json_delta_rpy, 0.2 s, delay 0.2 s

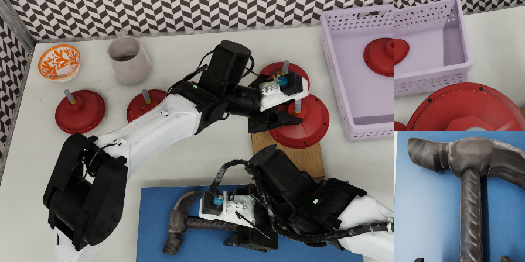R 182 12 115, -2 64 -77, 100 -1 -3, 54. L 407 -111 149, 7 -89 -46, -99 -2 -12, 38. Camera -3 -6 847, 46 11 -88, 6 -99 -10

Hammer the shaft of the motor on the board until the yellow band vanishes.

{"right": {"position": {"x": 0.2, "y": 4.3, "z": -4.6}, "rotation": {"roll": 0.3, "pitch": 0.0, "yaw": 0.0}}, "left": {"position": {"x": 0.1, "y": -0.1, "z": 2.0}, "rotation": {"roll": 0.2, "pitch": -0.2, "yaw": 0.6}, "grip": 0.00}}
